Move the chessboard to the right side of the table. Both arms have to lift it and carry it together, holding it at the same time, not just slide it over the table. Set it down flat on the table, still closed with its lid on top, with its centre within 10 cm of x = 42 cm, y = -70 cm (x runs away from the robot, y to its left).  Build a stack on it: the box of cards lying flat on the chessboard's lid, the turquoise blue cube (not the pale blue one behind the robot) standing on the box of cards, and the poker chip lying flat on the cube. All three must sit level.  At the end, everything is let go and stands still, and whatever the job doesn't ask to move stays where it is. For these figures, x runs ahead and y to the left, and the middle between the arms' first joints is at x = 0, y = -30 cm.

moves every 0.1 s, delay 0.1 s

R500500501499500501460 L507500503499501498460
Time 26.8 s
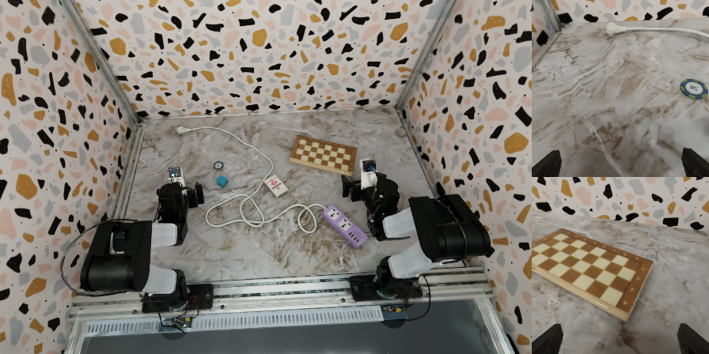C557 R576702382487531594599493516095 L426706374484544588599505516095

R501500503499501503460 L515500507499502497460
R501501506498502506473 L527499513497504494470
R502499509497502509493 L535497520497505492490
R503499511496503510500 L536496522496504491495
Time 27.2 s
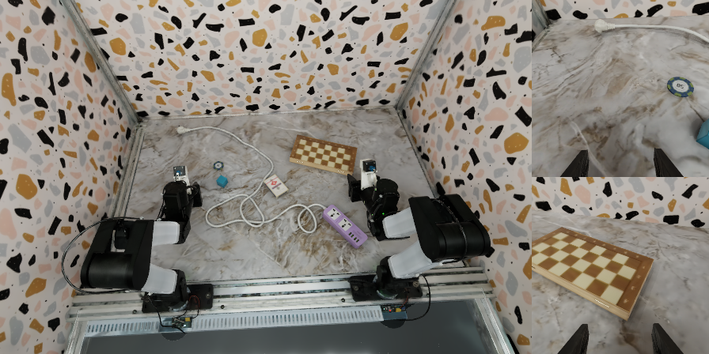C557 R576703383487532594599495515052 L432706376489546588599502511049

R503500513495503512500 L537499520495504490500
R503502512495504513500 L537502518494504490500
R503503513494504514500 L539504518493504489500
R502504510495503511500 L529503514495503492500
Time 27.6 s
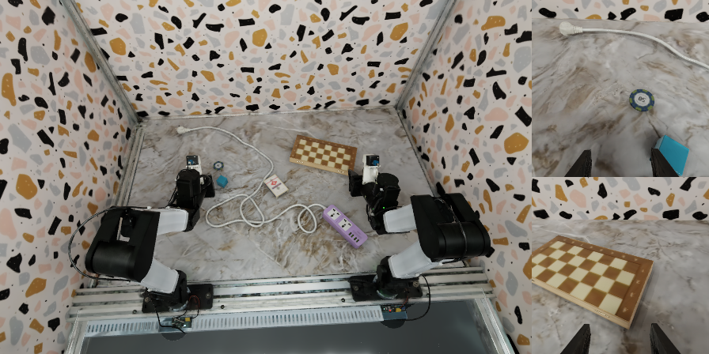C557 R577702386487534593599505512050 L444705384499550587600493505047

R503504510494503511500 L530502514495503491500
R503504510494503512500 L533502515495504491500
R504504512494504513500 L542501519494506489500
R502504510495503511500 L533500515495505491500
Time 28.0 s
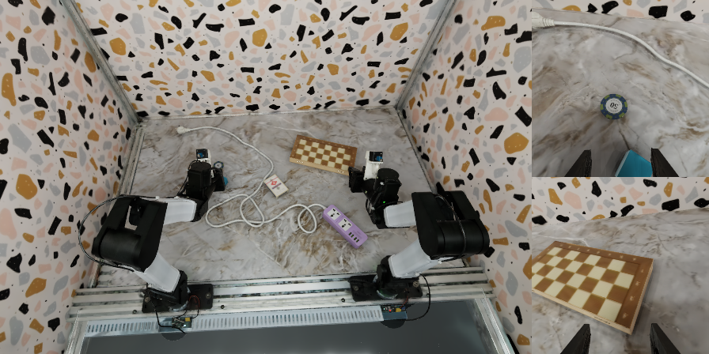C557 R578702389486537592598515509050 L454705389507553584599485501047

R502505509494503511500 L533501514495505491500
R502504510494503512500 L535502514494505491500
R504502513494504513500 L543502518494506490500
R503503510495503511500 L535501514495505491500
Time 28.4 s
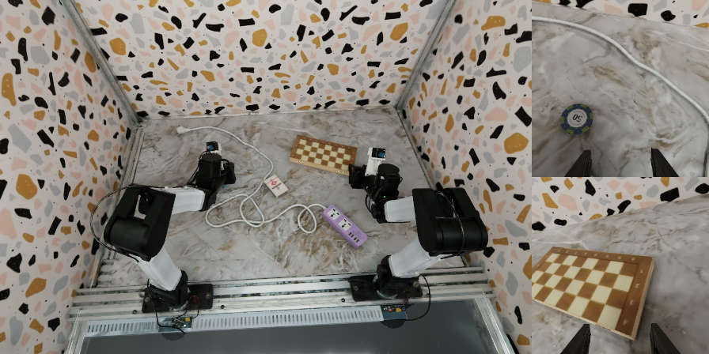C557 R578703392485540591597525505050 L464705394516555582597477497047

R502504509494503511500 L534501513495505491500
R502505510494503512500 L535502514494506491500
R503503512494504513500 L543502518494507490500
R503503510495503511500 L535501513495506491500
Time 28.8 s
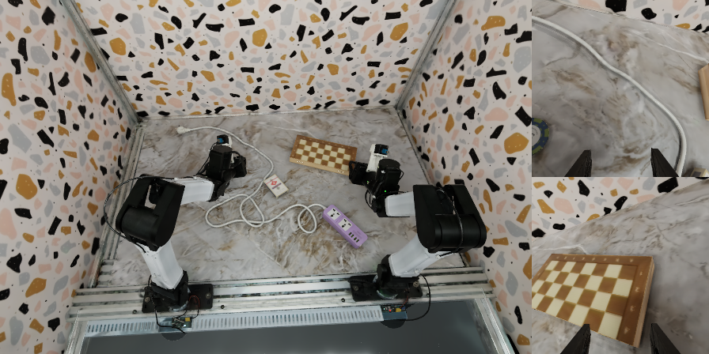C557 R579703394484542589594534500050 L475704400525556579595468493047

R503503509495503511500 L535502512495506491500
R503503510494503512500 L537503513494506491500
R503503513494504513500 L544502518494507490500
R502502511495503511500 L536502513495506492500
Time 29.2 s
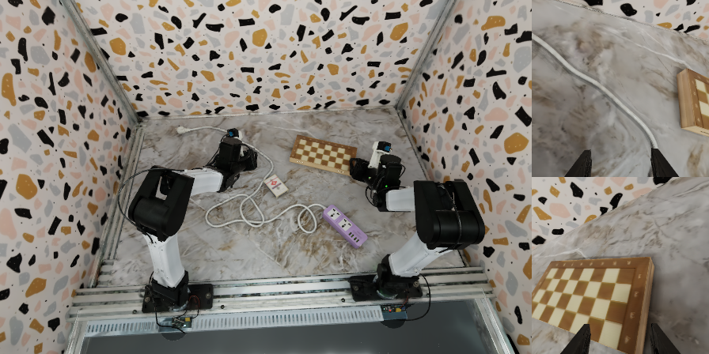C557 R580704397483545588590543496050 L485704406534556575591460489047

R502504510495503511500 L535502511494506491500
R503504509494503512500 L536503512493507491500
R504503512494504513500 L543503517493508490500
R503502510495503511500 L535503511495507492500
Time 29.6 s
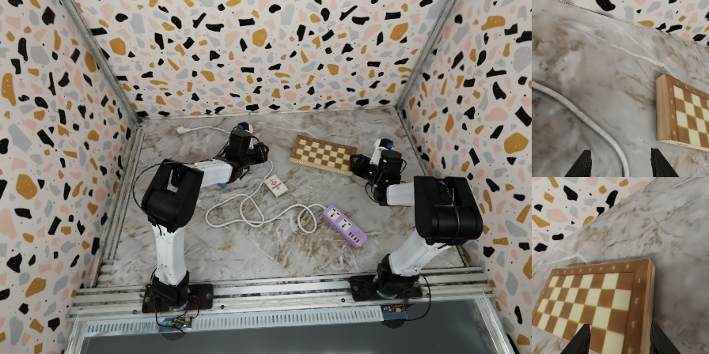C557 R580704400481547586585552491050 L496704411543556571586451486047

R502503510495503511500 L536504509494507492500
R502504510494503512500 L538505510493507491500
R503503512494504513500 L544503516493508490500
R503502510495503511500 L535504510494506492500
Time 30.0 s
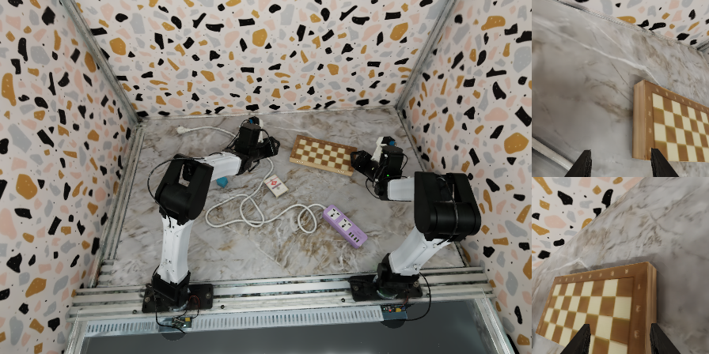C557 R581704403479549585579559486050 L507703417552554566581443483047

R502503508495503510500 L532504507494506493500
R502504507495502509500 L529505506494506493500
R502503507496502508500 L530504509495506493500
R502502507496502507500 L527506507495505494500
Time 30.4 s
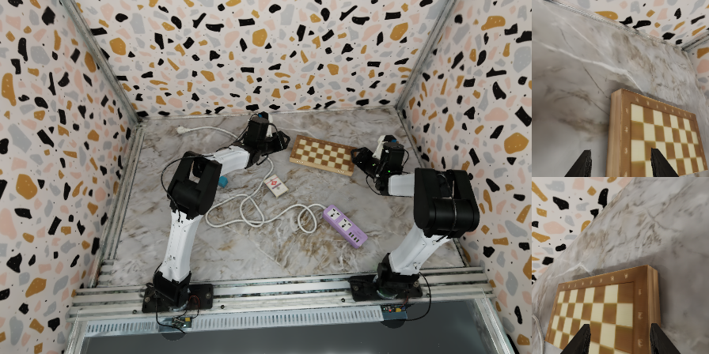C557 R581705405477550583574565481050 L516703421559552562575437481047

R502502506497502506500 L523506504495505495500
R502501506497502505500 L519506503496504496500
R502502505497501505500 L516505502496504497500
R502502505498501504500 L514505502497503497500
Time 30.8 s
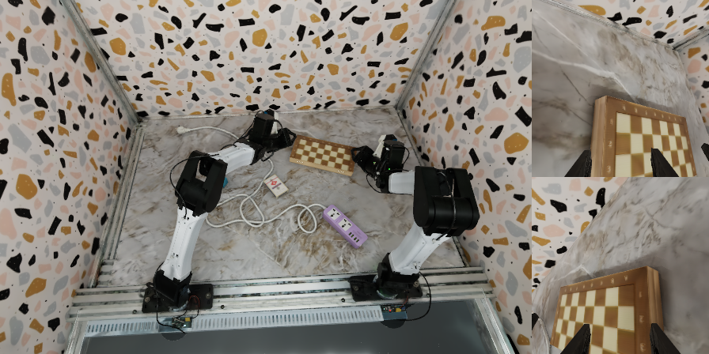C557 R581705406476551582570568478050 L522703424563550559571433481047

R502502505498501504500 L514505502497503498500
R502502505498501503500 L514506501497503498500
R502500505498501503500 L515506501497504498500
R503500505499501503500 L512506500498503498500
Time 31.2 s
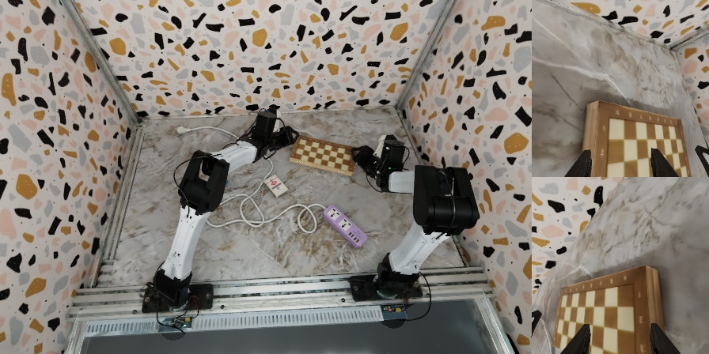C557 R581705406475552582568569477050 L524703425565550557570431481047

R503500504 L509507499498503499500
R503501504 L507507498
R501500503 L506506499
R500500502 L506505499
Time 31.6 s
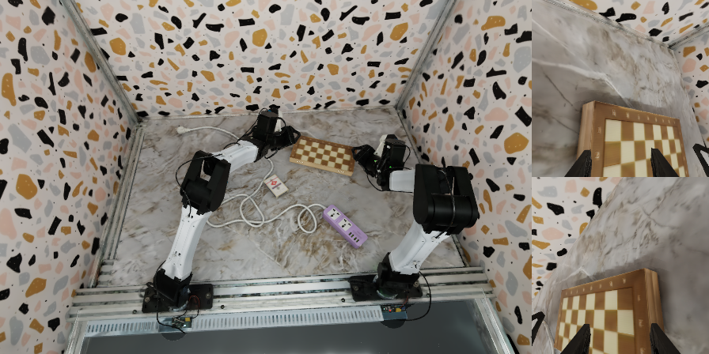C557 R582705407475552582567570476050 L526703426566550556569430481047

L506505499
L505505499
L503504499
hold
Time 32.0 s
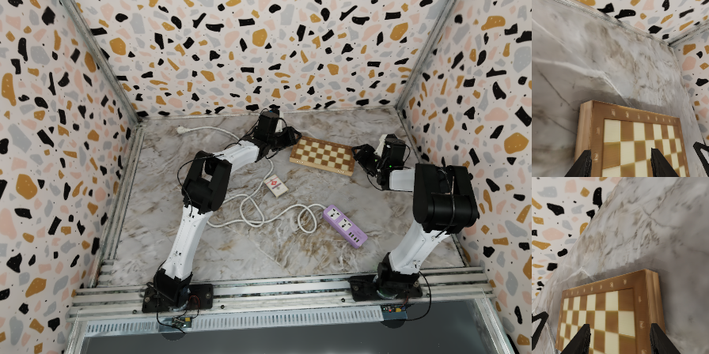C557 R582705407474552581567571476050 L527704426567550555568430480047

hold
L500498501
L500498501
hold
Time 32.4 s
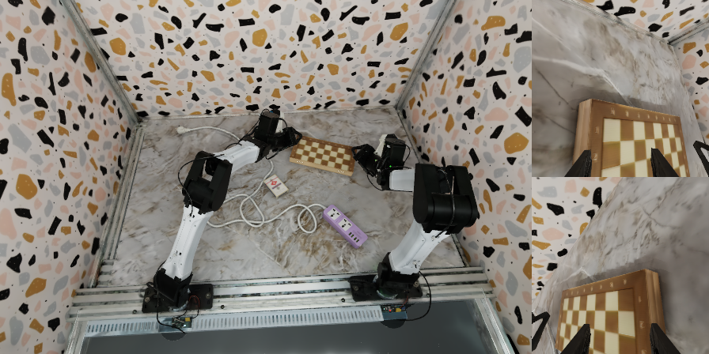C557 R582705407474552581566571476050 L527705425568550554568430480047

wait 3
R500503500 L499503500
R500505500 L499506499501499499500
R500512500 L499514498
R499515501 L498520498
R499513500 L498522497501499499500
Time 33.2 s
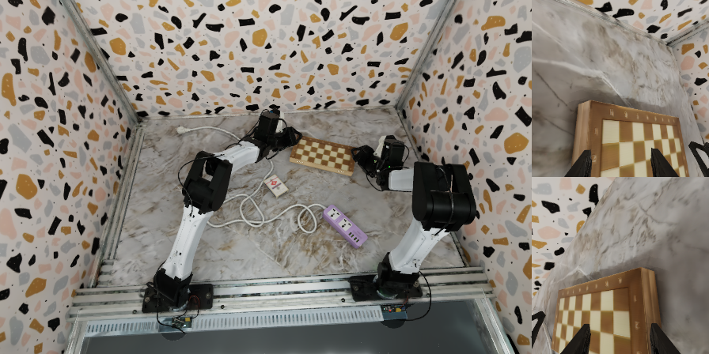C557 R582708408474553581566570475050 L527705425568549555568429479047

R499512499 L499522497
R498510498 L499519497
R497511498 L500516498
R497511496 L500514498502499499500
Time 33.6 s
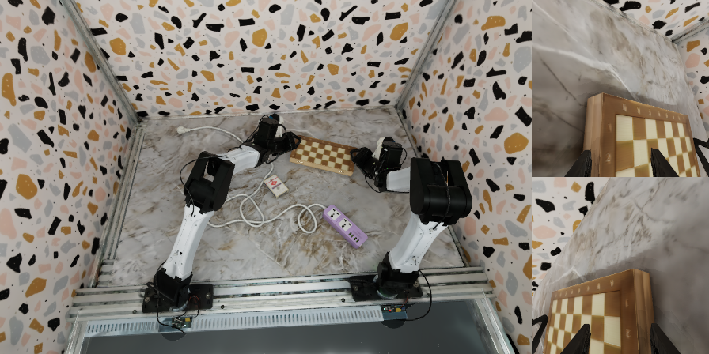C557 R582711409474552581566571475050 L527710425568549555567429480047

R496511496 L501514498
R496510497 L501515497
R496510497 L501515498
R497508496 L500513497
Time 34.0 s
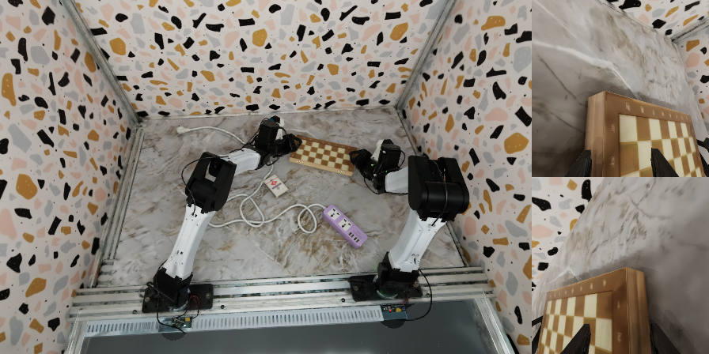C557 R582714409474552581566571475050 L528712425569547555567429478047

R496507496 L499512498
R496505496 L498510498
R496505495 L497510499
R496505495 L497509499
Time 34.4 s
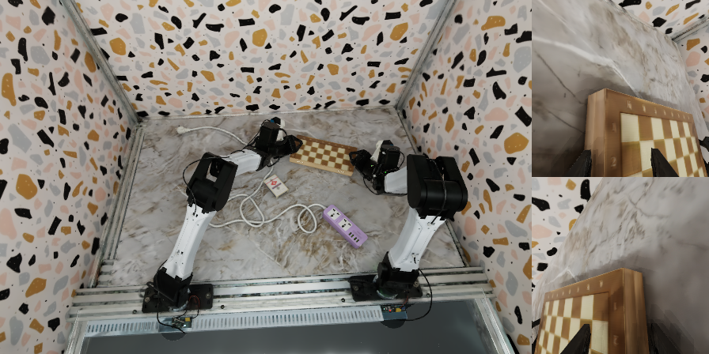C557 R582715409474552582566571476050 L529713424569547555566428478047

R496505495 L497510498
R496505494 L497510498
R497504495 L497510498
R499502498 L498508499
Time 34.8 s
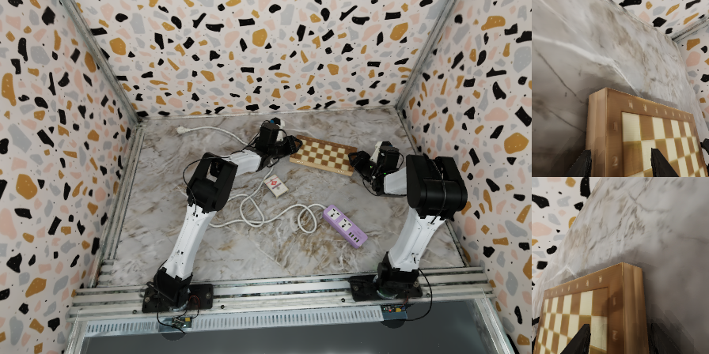C557 R581716408474552582566571476050 L528714424569547555566428478047

L499504500
hold
hold
hold
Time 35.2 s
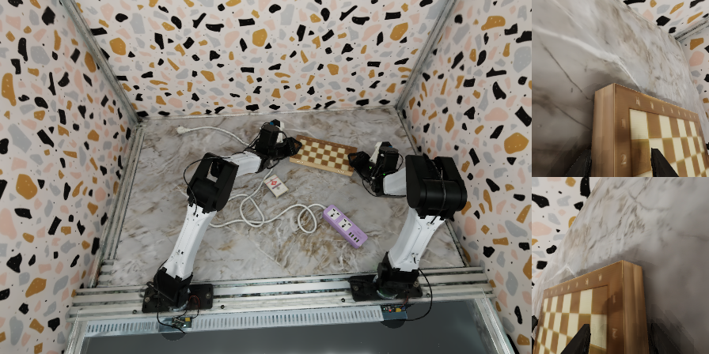C557 R581716408474552582566571476050 L528716424568547556567429479047

hold
R495500499500498501500 L506499494500502499500
R490499500500496502500 L511499491499504499500
R488499500500496502500 L513499489499504499500
R490498500500496502500 L512498490499504499500
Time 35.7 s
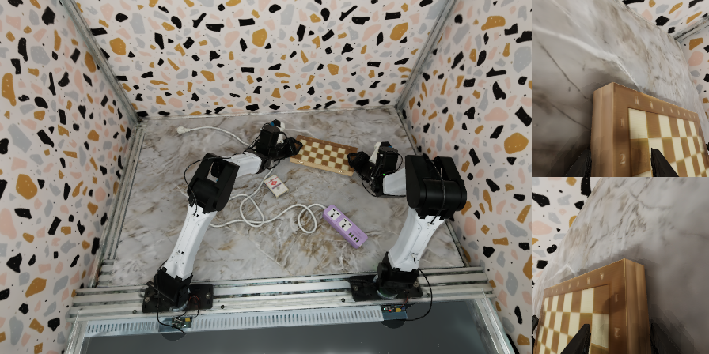C557 R580716408474551582566571476050 L529716424568547556567429478047

R491497500501496502500 L512497490499504499500
R490494501502496502500 L513492490499505498500
R490490502503496502500 L514487490500505497500
R488490502503495502500 L516485489500506497500
R487489502503495502500 L518484488500506497500
R485489502503494503500 L520482486501507496500
R486489502503494503500 L520482486501507496500
R486489502503494503500 L519482486500507496500
R486489502503494502500 L519482486500507496500
R486489502503494502500 L519482486501507496500
R486489502503494503500 L519482486501507496500
R486489502503494503500 L519482487501507496500
R486489502503494502500 L519482487501507496500
R487489502503494502500 L518483487501507496500
R487490502503494502500 L518483487501507497500
R487487503504494502500 L518481488501507496500
R486485504505494502500 L519478488502507496500
R486482504505494502500 L519473487502507495500
R486478504506494502500 L519468487503507495500
R486475503506494502500 L519465486503507495500
R486472503507494502500 L519461486503507495500
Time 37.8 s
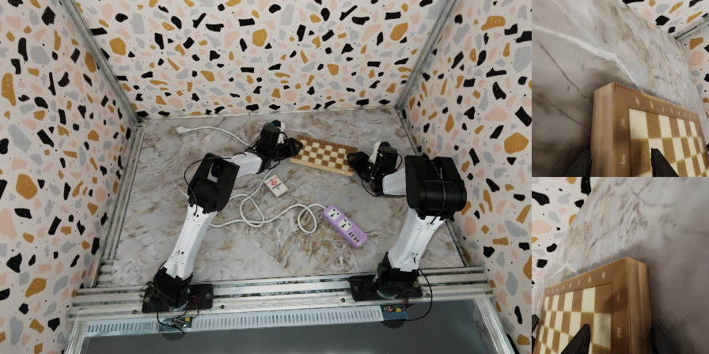C557 R580716408474552581566571476050 L529716423568547556567429479047

R486470503507494502500 L519459486504507494500
R486471503507494502500 L519456487505507494500
R487476503506494502500 L520458487505507494500
R487480503506494502500 L521461488505507494500
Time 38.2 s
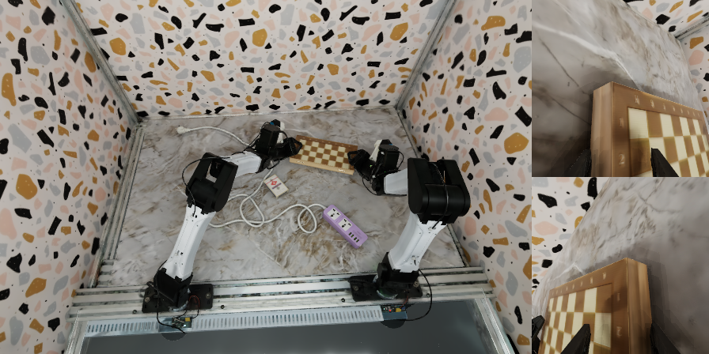C557 R580712407474551582567571477050 L528714422568548556567429480047

R487483503506494502500 L521463489505507494500
R487484503506494502500 L521464489505507494500
R487483503506494502500 L521463490506507493500
R487483504506494502500 L521463490506507493500
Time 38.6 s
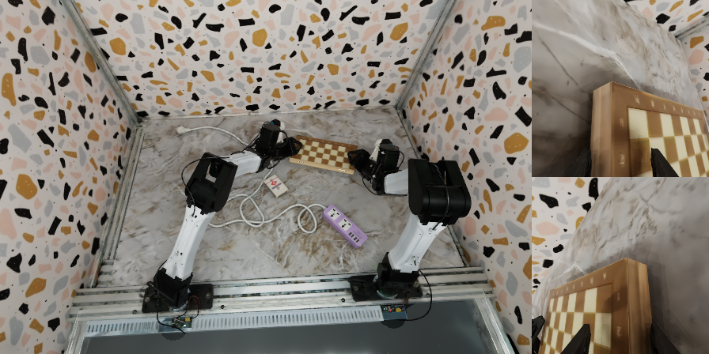C557 R580711407474551582567571477050 L528714422568549555568429480047

R487483504506494502500 L521462490506507493500
R487483504506494502500 L521461491506507493500
R487483504506494502500 L521461491507507493500
R487483504506494502500 L521461491507507493500
R487480502506496501500 L521456491507506493500
R487477501506497501500 L520450492508505494500
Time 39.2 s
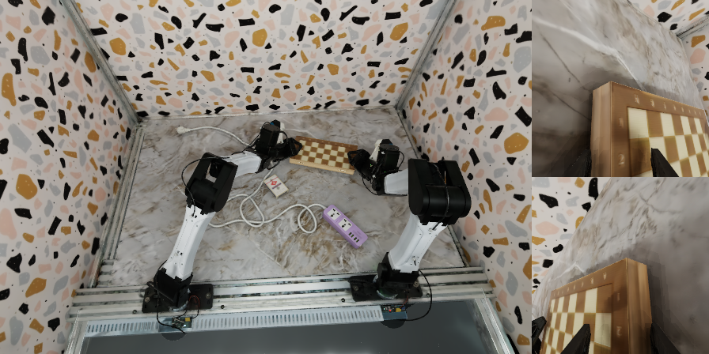C557 R580711407474551582567571477050 L528715422567549555568429481047

R487474500506497501500 L520445489509506493500
R487473499506496501500 L521442487509506493500
R487475498505496502500 L521442485508507493500
R487476497504496502500 L522443484507507493500
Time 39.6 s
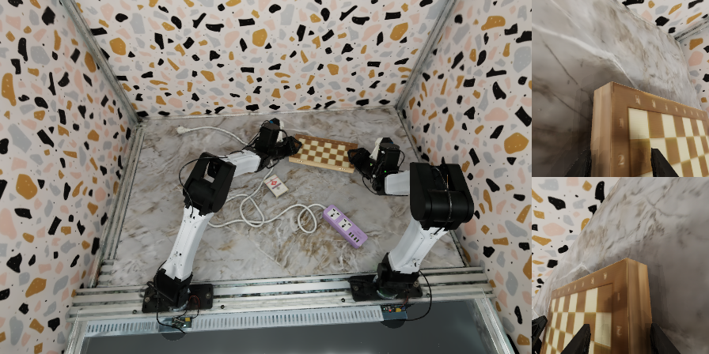C557 R579708406474550583567571478050 L527712421566549556568430481047

R494478493503497502495 L526444481507509493495
R500480489503498502495 L530446478507510492495
R508481483503499502494 L540440475508512491494
R514481479503499502494 L548435473509513491494
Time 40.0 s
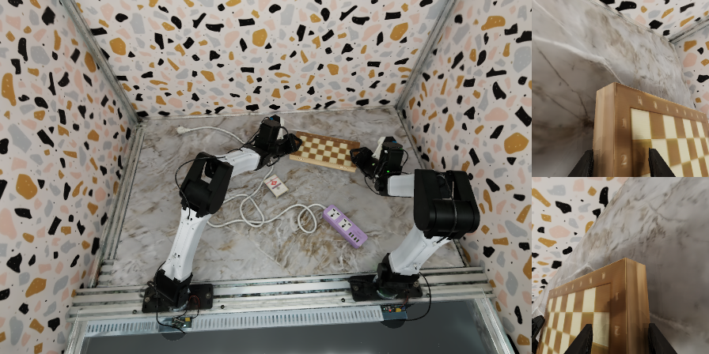C557 R579704404475549583567571478046 L527706420566549557569430481043

R508484486503498502494 L543440477508512491494
R507486486504497502494 L544454480507511492494
R507489485504496502494 L546467482505511492494
R509491483504496502494 L548475481505512493500
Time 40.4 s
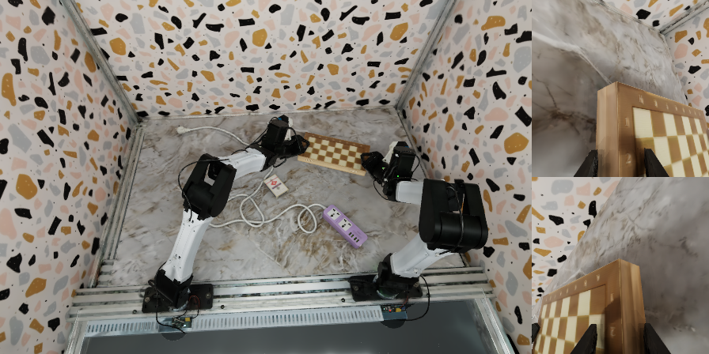C557 R587702399481551584565571472039 L534703415569549554568430477037

R514490480505496502500 L555478478504513493500
R516489479505496501500 L558487475503514494500
R511488481505495501500 L552492474501513496500
R513487481505496501500 L553493472501513496500
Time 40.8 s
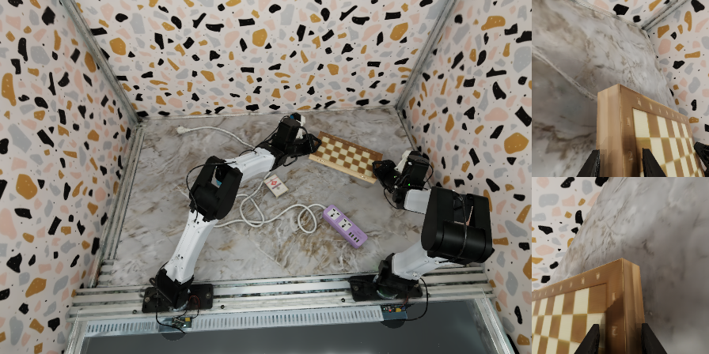C557 R598704390487552584562571465035 L546698412573545551564429470034

R514487480506496501500 L554492470501513496500
R507487486506494501500 L546492474501512496500
R504490488506493501500 L543497473500511497500
R502493490506493501500 L541500474500511497500
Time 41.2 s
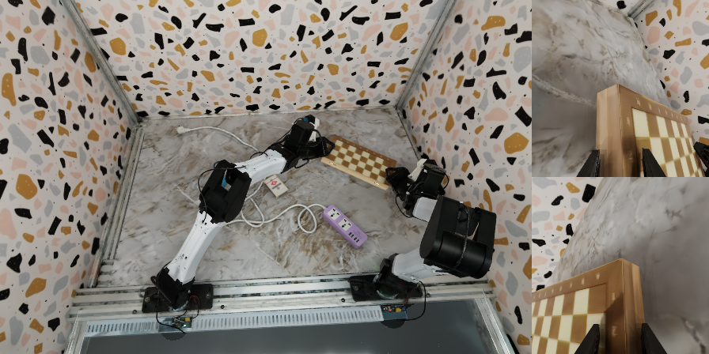C557 R607704383493553585560570461035 L556698409577545546562429466034

R503500490506493501500 L541503476501511496495
R503506492506493500500 L539507476501510496495
R497510499507492499500 L530515479501509496500
R492513504507491499500 L523521482501508496500
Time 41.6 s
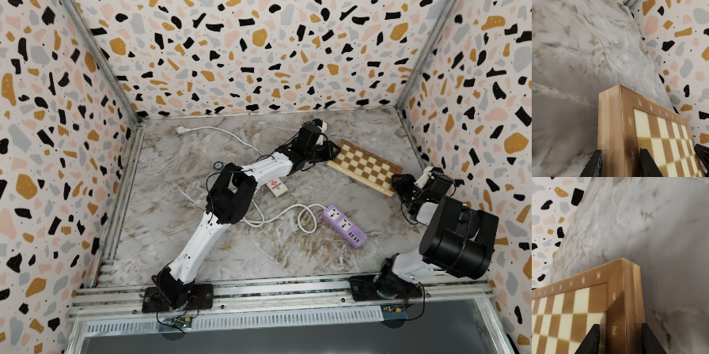C557 R611708378495554584557570458035 L562702406578546544561429465030

R490505507508491499500 L521513484502507495500
R491502508509491499500 L520514485502507495500
R492500509509492498500 L519514485502507495500
R492501508509492499500 L518516485502507495500
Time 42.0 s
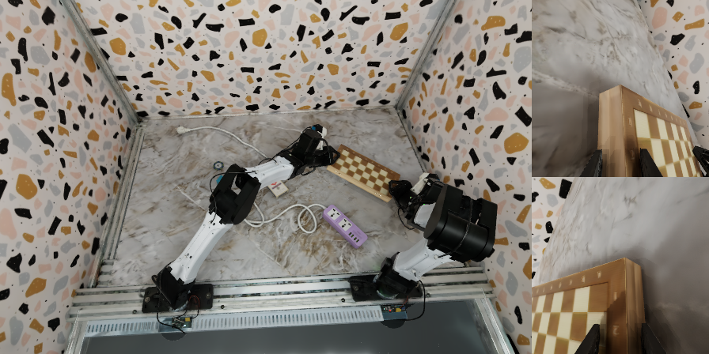C557 R611715378495555583558570458035 L563708406577546543562429465030

R491503505507492500500 L517519483500507497500
R490503504505493501500 L516519481499507497500
R489505501503493502500 L517516480499508497500
R488507499502493503500 L517513480499508497500
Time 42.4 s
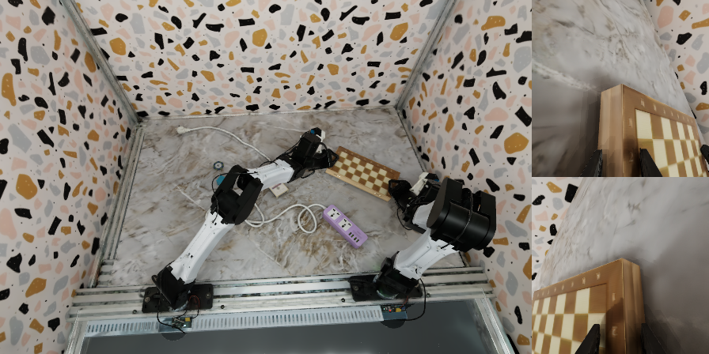C557 R612716379495551586560570462034 L563713407577546544562430466030

R487510497500493504500 L518511481500508497500
R486512496499493504500 L518509481500508497500
R486514495498493505500 L518509481500508497500
R485514494498494505500 L518509481500508497500
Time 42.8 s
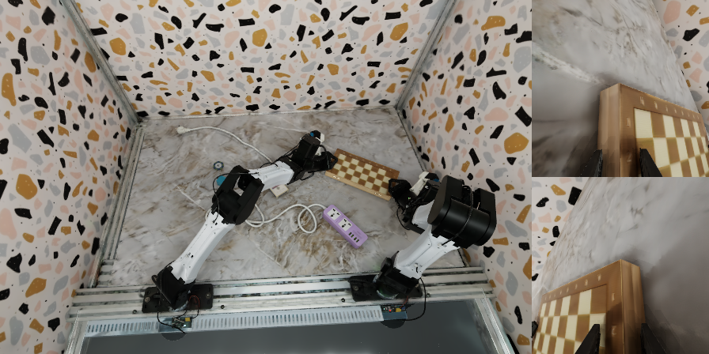C557 R612716380496549587561570464034 L562716406576548544563430467030

R485514493497494505500 L518509481500508497500
R484514492496494506500 L517509481500508497500
R484514492496494506500 L517509481500508497500
R484514492496494506500 L517509480500508497500
